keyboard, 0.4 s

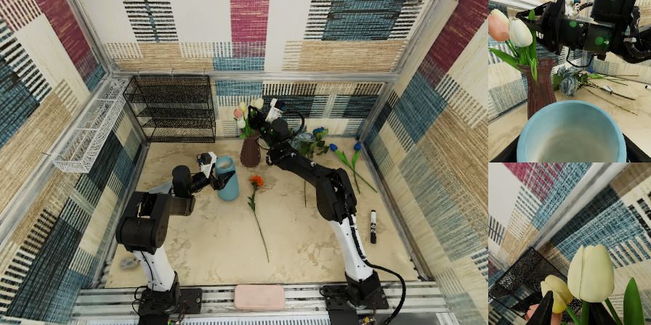R 36 586 742, -44 -19 88, 59 68 44, 33. L -70 695 536, 81 0 58, 58 -1 -81, 77. Camera 884, 0 78 62, 100 0 0

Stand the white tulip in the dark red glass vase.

R> d13 r2 s12 L> x42
